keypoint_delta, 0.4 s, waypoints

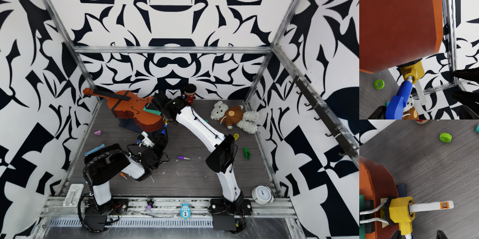R -22 653 529, 6 81 58, 85 27 -45, 30. L -78 717 471, 22 -11 97, 25 -95 -17, 67. Camera 897, 1 79 61, 100 -1 0

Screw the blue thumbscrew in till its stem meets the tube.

R500500500496498502504501498 L503508506503504503495512500
